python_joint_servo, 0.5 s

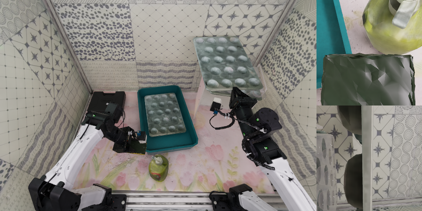R joints 16 50 55 4 12 -93, 327 -254 440, 99 5 13, -13 1 99, 4. L joints -17 73 72 -79 29 78, 192 163 218, -1 -52 -85, -99 10 -6, 51. Camera -119 55 884, 64 0 -77, 0 -100 0
right.servo_j([0.273, 0.875, 0.960, 0.064, 0.205, -1.623])
right.gripper.move(0.004)
left.servo_j([-0.294, 1.269, 1.255, -1.383, 0.505, 1.353])
left.gripper.move(0.051)

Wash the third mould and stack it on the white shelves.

right.servo_j([0.186, 1.018, 1.080, -0.022, 0.380, -1.597])
right.gripper.move(0.000)
left.servo_j([-0.265, 1.405, 1.232, -1.444, 0.573, 1.654])
left.gripper.move(0.047)
